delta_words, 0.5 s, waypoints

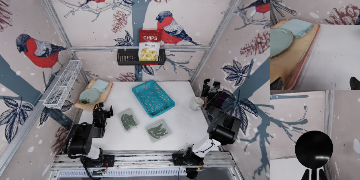R 564 658 586, 5 4 100, 100 5 -5, 11. L -251 802 474, -5 28 96, 100 0 5, 97. Camera 898, 0 77 64, 100 0 0

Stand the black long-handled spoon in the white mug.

R left 6 down 59 near 15 tipaway 3 ccw 1 tipright 2 close 4 L right 0
